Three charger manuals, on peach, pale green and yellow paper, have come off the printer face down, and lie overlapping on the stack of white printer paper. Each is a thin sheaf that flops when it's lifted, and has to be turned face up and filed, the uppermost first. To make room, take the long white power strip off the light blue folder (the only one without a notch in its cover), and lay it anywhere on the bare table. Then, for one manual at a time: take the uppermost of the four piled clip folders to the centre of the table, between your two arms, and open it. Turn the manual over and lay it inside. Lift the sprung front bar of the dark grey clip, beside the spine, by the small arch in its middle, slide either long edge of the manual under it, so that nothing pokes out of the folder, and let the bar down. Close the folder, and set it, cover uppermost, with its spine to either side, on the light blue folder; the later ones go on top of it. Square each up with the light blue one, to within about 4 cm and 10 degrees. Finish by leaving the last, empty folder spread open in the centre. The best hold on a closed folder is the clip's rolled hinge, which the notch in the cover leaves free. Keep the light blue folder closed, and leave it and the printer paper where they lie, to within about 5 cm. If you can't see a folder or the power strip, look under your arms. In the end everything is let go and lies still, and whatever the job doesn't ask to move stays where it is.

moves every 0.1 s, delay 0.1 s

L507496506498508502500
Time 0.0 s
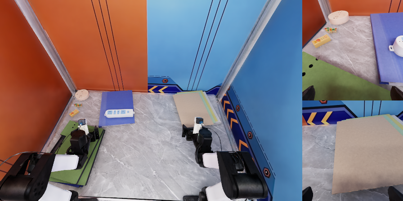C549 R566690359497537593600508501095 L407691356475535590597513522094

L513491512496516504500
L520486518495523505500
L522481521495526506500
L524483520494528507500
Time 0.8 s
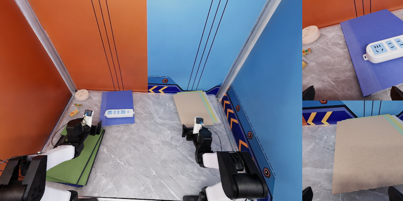C549 R566690359497537593600508501095 L417682368509542590595522480094

L527496513490531507500
L527502512489531507500
L526505510488530507500
L526506509489530506500
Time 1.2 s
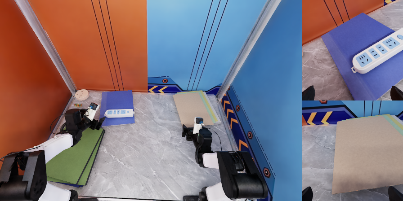C549 R566690359497537593600508501095 L424678375529549582584527454094

L525507508489530506500
L525509507490530506500
L524510506489530506500
L525511505489531505500
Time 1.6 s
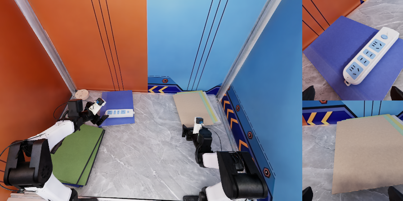C549 R566690359497537593600508501095 L430678381545558568567529432094

L526512505489531505500
L527513503489531505500
L527515500488531504500
L527514497488530504500
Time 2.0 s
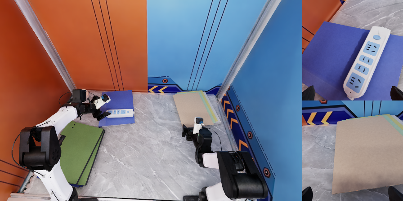C549 R566690359497537593600508501095 L435679389555566551545529415094

L526513494489527503500
L522512490489523501500
L517510486490517500500
L515509486491514499500
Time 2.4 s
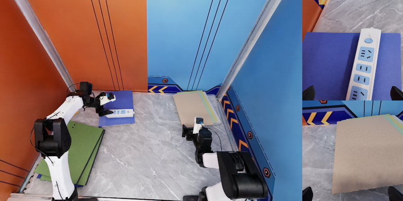C549 R566690359497537593600508501095 L441681392560571535524526407094

L514508487491513499500
L514507492492513498500
L515507494492513498500
L515508492491513498500
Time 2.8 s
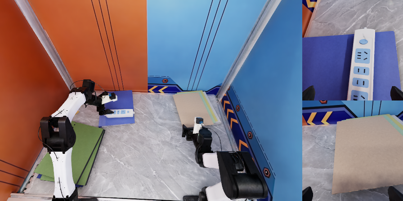C549 R566690359497537593600508501095 L442682393561574528514524404094

L514508490491511498500
L512507487492508497500
L510506484492506497500
L508504486493504496500
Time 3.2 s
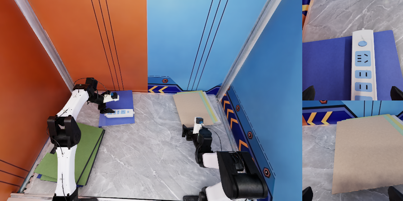C549 R566690359497537593600508501095 L444683393562576521507522403094

L507503489494503496500
L508504491495503496500
L508504492495503496500
L507504493496502497500
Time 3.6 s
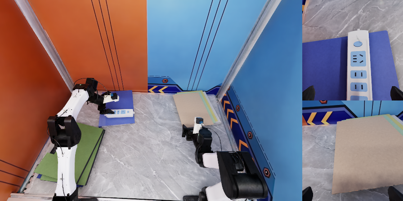C549 R566690359497537593600508501095 L445683392563576519505520402094

L505502495497501497500
L503500497
L501500498
hold
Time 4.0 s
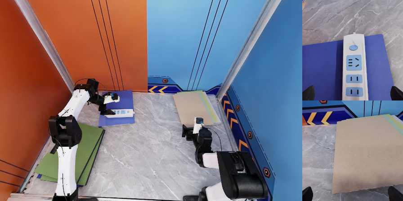C549 R566690359497537593600508501095 L446684391565574516505517402094

hold
L499502500
L499502500
L499502500
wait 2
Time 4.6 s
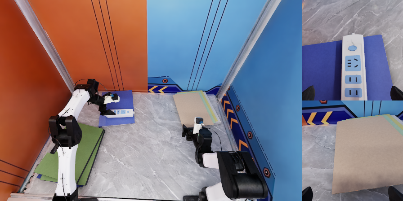C549 R566690359497537593600508501095 L446684390565574515505516401094

hold
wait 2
L501512504501500499500
L503524507501500497500
L505531509501499496494
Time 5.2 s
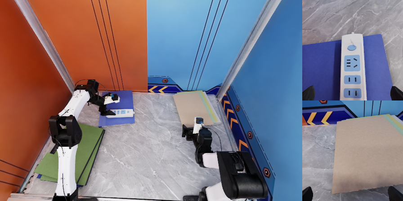C549 R566690359497537593600508501095 L446687390565574515505515401094

L507530511502499495494
L506521511502499496500
L506517510503500497500
L507513508503500498500
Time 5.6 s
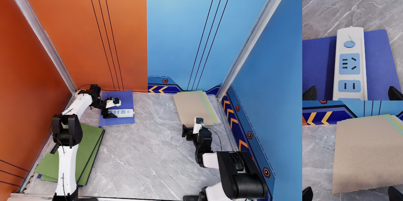C549 R566690359497537593600508501095 L447696392567572515506515401089

L507514506
L506511504
L506510504501500499493
L505510504501500499493
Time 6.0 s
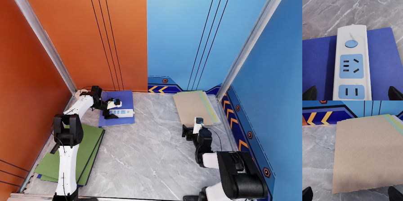C549 R566690359497537593600508501095 L448698392568572516506517402086

L506511503
L506512503
L506513502
L505512503
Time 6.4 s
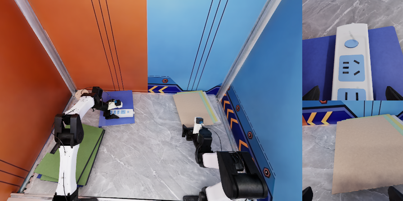C549 R566690359497537593600508501095 L449701393568572517506517402082

L504509502
L503506502
L503504502
L503503502
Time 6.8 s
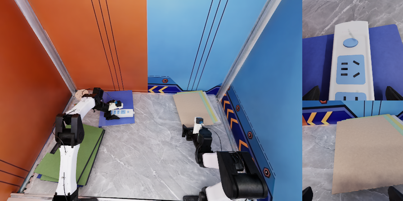C549 R566690359497537593600508501095 L449702393568572517506517402082

L503503501
L503502501
L502501501
hold
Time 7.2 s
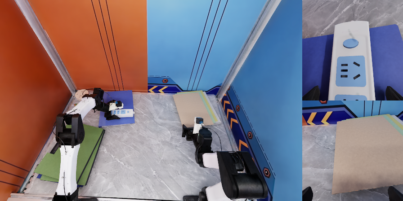C549 R566690359497537593600508501095 L450703393568571517506517402082

hold
hold
hold
hold
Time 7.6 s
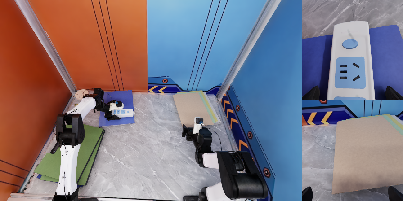C549 R566690359497537593600508501095 L450703393568571516506517402082

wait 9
L500499501500500500493
L500499500500500500493
L500500500499500500486
L500502498499500500486
L500502498499500500486
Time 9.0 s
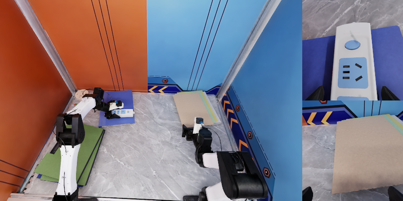C549 R566690359497537593600508501095 L450703394568571517506518402064

L500502498499500500486
L500502497499500500486
L500502498499500500486
L500502499499500500486
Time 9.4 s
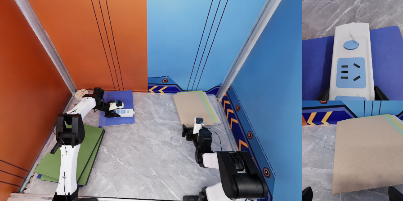C549 R566690359497537593600508501095 L450703394568571517506517402052

L500502499499500500493
L500502499499500500493
L500502499500500500493
hold
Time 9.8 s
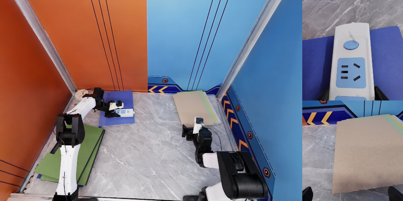C549 R566690359497537593600508501095 L450703394568571517506517402052

L500502499
L500502499
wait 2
L500502499
L500502499
L500502499
L495483496501496501490
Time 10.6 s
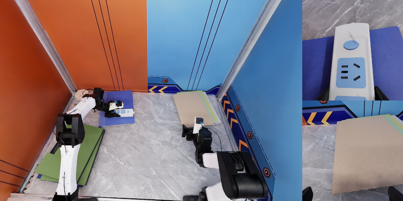C549 R566690359497537593600508501095 L450703394569570517506518402052

L490465494502493502490
L484452494503489501490
L481440498505486502490
L474439507508481501490
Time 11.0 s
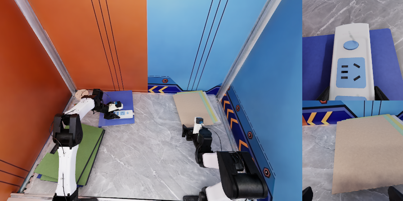C549 R566690359497537593600508501095 L449700388568572517512512401052

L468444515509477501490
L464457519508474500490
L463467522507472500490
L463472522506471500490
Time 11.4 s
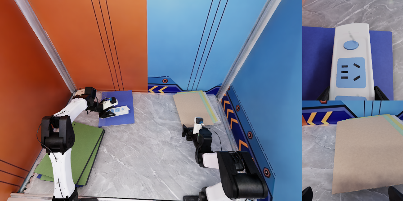C549 R566690359497537593600508501095 L440693389563572530533511406052

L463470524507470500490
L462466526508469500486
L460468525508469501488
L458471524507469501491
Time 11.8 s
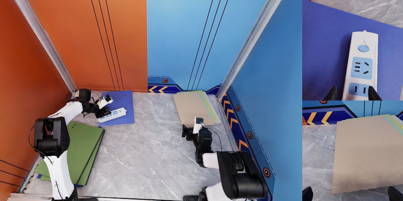C549 R566690359497537593600508501095 L432692391554572544557508418033

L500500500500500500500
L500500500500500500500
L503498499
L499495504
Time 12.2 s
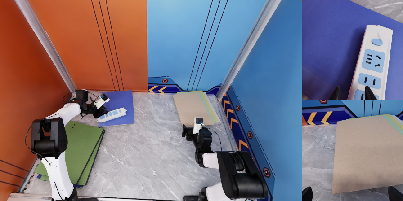C549 R566690359497537593600508501095 L429694391551572546563505422031

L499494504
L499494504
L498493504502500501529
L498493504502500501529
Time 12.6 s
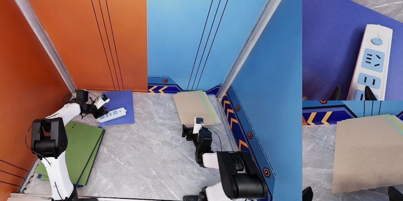C549 R566690359497537593600508501095 L429694391551572546563505422042

L499492504502500501540
L499492504503500501531
L505493502500506503521
L510495499498512505505
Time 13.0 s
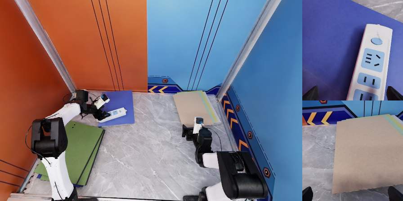C549 R566690359497537593600508501095 L429694391551573545562504422089

L516496497496518507500
L519501492494521508500
L518510488493518506500
L514517488493514505500
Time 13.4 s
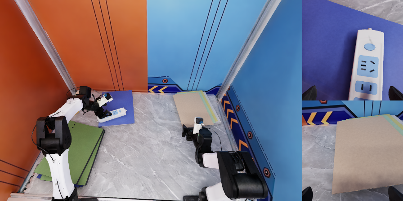C549 R566690359497537593600508501095 L434693392554577535548506413089

L508521490495509504500
L505519496497505503500
L503515500500503502500
L501509501
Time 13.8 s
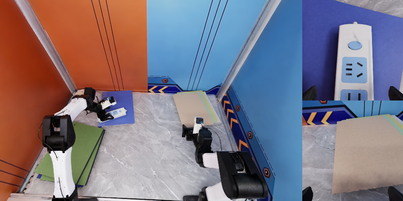C549 R566690359497537593600508501095 L437699389554579527542502409089

L501510502501501502494
L502512502501501502494
L502514502
L502515501
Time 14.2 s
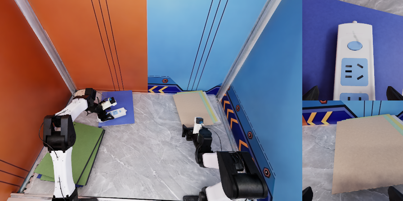C549 R566690359497537593600508501095 L437700389555579527542503409084

L501515502
L501512502
L501509502
L500507502
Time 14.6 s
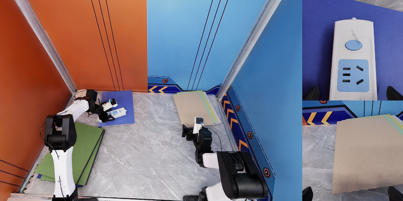C549 R566690359497537593600508501095 L438703389555579527541503409084

L500506502
L499505501
L499505501
L499504501
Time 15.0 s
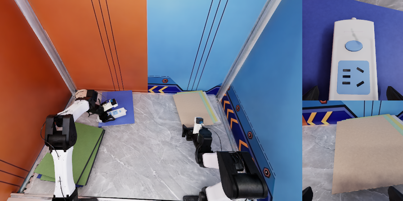C549 R566690359497537593600508501095 L438704390554579527541503409084

L499504500
L499502500
hold
hold
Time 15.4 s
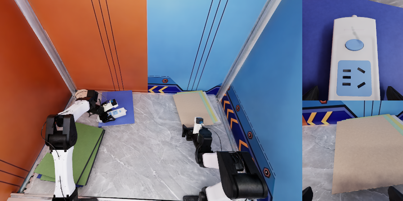C549 R566690359497537593600508501095 L438704390553580527541504409084

hold
hold
L500500500500500500460
L500500500500500500460
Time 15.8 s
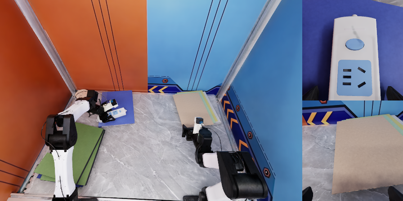C549 R566690359497537593600508501095 L437705390553580527541504409067

L500500500500500500460
L500500500500500500460
L500500500500500500460
L500500500500500500460
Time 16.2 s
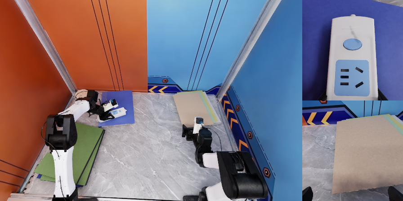C549 R566690359497537593600508501095 L438705390553580527541504409050

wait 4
L500490500
L500480500
L500470500
L500461501
L499455504502499499490
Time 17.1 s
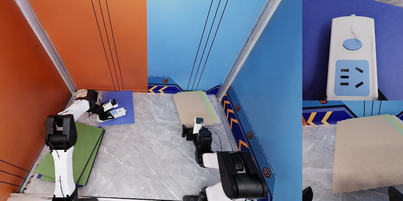C549 R566690359497537593600508501095 L437703389552581525541501409050

L497452504503497499490
L490457505503492498490
L484459506503486498490
L477460510505480498490
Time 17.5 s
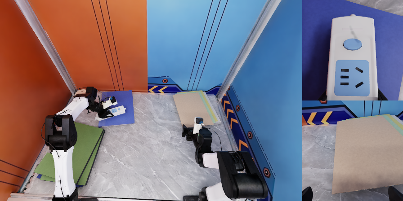C549 R566690359497537593600508501095 L437699389552582525545499411050

L469461513506475498490
L463465517507471499490
L461467521508470499490
L462469521508470499490
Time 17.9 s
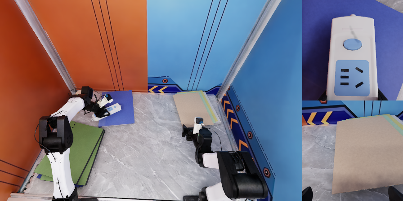C549 R566690359497537593600508501095 L428696391544583535565498424050

L462468522509470499490
L462467522509469499490
L461466522510469500490
L460467522510469500490
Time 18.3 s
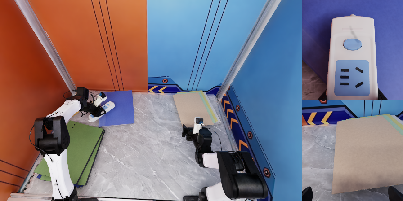C549 R566690359497537593600508501095 L419698393532583545583498444050

L459467522510469500490
L458468522510468500490
L457469521511468501490
L457471519510468501490
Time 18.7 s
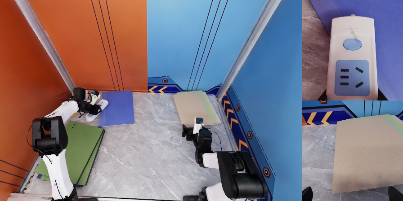C549 R566690359497537593600508501095 L409698396518584552595499469050

L457472519510468501490
L460475520510471501490
L462481520510473501490
L469491521510479502490
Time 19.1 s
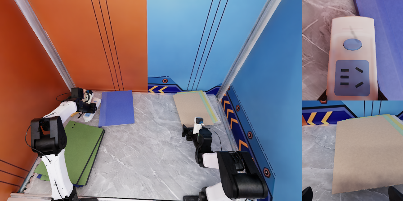C549 R566690359497537593600508501095 L400698398503583555600500495050

L475501522509484502490
L481500520508490502490
L485500518508493501490
L487496518509495502490
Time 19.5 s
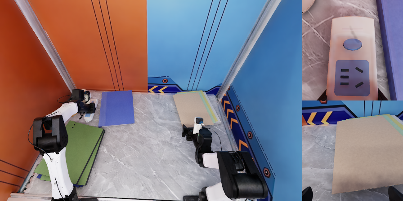C549 R566690359497537593600508501095 L397704400498584555600500504050

L487494519510496502490
L487496518509496502490
L488495514507496502490
L489495512506496501490
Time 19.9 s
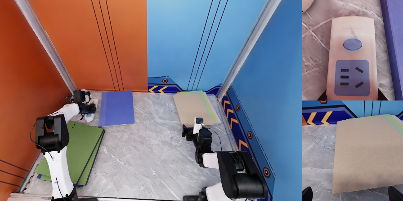C549 R566690359497537593600508501095 L397706403497581558600500505050

L489497510505497501490
L490498510505497501490
L490500509504497501490
L490503508504497501490
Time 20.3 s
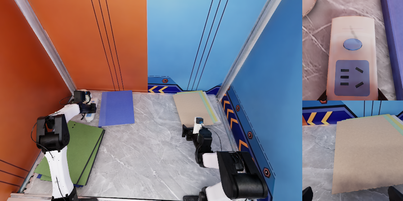C549 R566690359497537593600508501095 L397707404497580560600500505050

L490503507503497501490
L491503505502497501490
L491501504502497500490
L491501503501497500490
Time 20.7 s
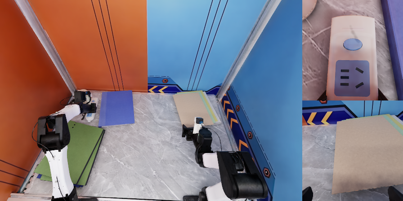C549 R566690359497537593600508501095 L396708405497579561600500505050

L491500502501497500490
L491501502501497501490
L492500502501497500490
L492500502501497500490
L492501502
L494500502
